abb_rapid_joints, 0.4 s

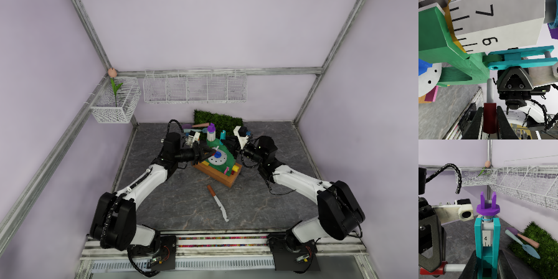R joints 30 85 51 36 -28 0, 367 -18 293, 55 83 1, 83 -55 0, 21. L joints -24 81 54 9 55 -63, 319 40 264, 22 -96 -19, -12 -22 97, 13. Camera -113 59 888, 63 -1 -78, -2 -100 0
T_ROB_R: MoveAbsJ [30.1,85.4,50.6,36.2,-28.5,-0.2], vmax, fine, tool0;
T_ROB_R: g_MoveTo 20.7;
T_ROB_L: MoveAbsJ [-24.5,81.3,53.8,9.0,55.0,-63.5], vmax, fine, tool0;
T_ROB_L: g_MoveTo 13.2;

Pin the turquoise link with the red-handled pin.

T_ROB_R: g_MoveTo 14.0;
T_ROB_L: MoveAbsJ [-25.2,83.2,55.6,10.3,55.1,-63.9], vmax, fine, tool0;
T_ROB_L: g_MoveTo 7.4;
